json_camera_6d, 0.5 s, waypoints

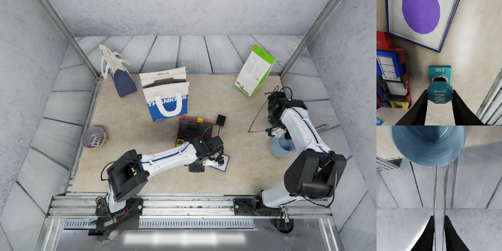R 483 29 709, 86 33 39, 18 -90 39, 18. L 36 180 803, 1 42 91, -1 91 -42, 40. Camera 850, 0 -43 -90
{"right": {"position": [0.483, 0.029, 0.709], "rotation": [-0.479, 0.266, 0.837, 0.176, -0.905, 0.388], "gripper": 0.018}, "left": {"position": [0.036, 0.180, 0.803], "rotation": [1.000, 0.008, -0.011, -0.012, 0.906, -0.423], "gripper": 0.040}}

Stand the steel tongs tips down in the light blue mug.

{"right": {"position": [0.486, 0.035, 0.710], "rotation": [-0.445, 0.333, 0.831, 0.172, -0.879, 0.444], "gripper": 0.017}, "left": {"position": [0.036, 0.180, 0.803], "rotation": [1.000, 0.008, -0.011, -0.012, 0.906, -0.423], "gripper": 0.000}}
